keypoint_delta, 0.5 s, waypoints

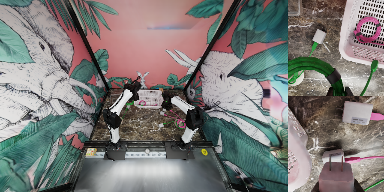R 245 788 463, 1 99 12, 86 5 -51, 35. L -97 661 486, -9 95 29, 98 4 18, 15. Camera 900, 1 77 63, 100 -2 0

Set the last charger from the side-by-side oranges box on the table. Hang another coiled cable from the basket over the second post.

R365536417550501498501497493 L378614399468494511501497506
